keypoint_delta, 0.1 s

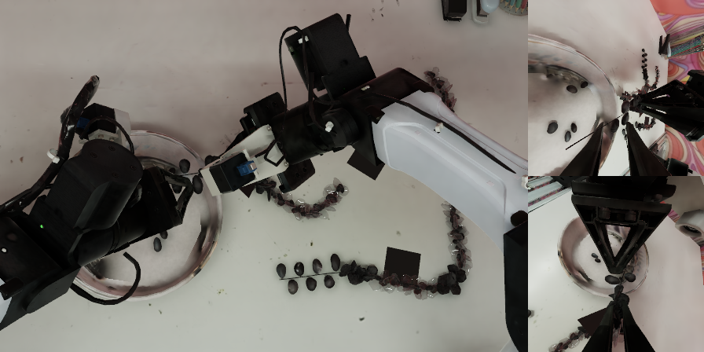R 9 754 294, -73 68 -9, -45 -39 80, 10. L -48 754 260, 51 68 52, 75 -66 12, 27. Camera 853, 7 94 35, 100 -7 0

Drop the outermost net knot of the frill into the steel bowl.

R500500500496497508504505492 L500501499479518497519482503
